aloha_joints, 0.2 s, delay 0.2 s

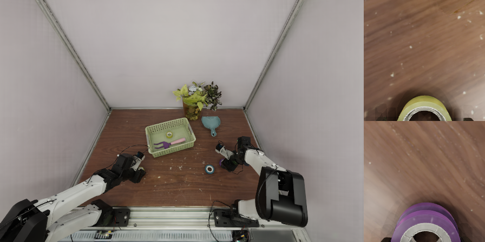R joints -12 85 42 -36 -17 -55, 267 -311 25, 23 25 -94, 71 -71 -1, 53. L joints -26 65 21 -16 0 0, 221 199 22, 44 -22 -87, -44 -90 0, 61. Camera -53 -64 794, 65 2 -76, 0 -100 -2
[-0.458, 1.134, 0.364, -0.287, 0.008, 0.002, 0.63, -0.206, 1.483, 0.731, -0.629, -0.288, -0.959, 0.55]

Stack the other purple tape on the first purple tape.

[-0.458, 1.134, 0.363, -0.283, 0.008, 0.002, 0.61, -0.206, 1.483, 0.731, -0.628, -0.286, -0.959, 0.45]
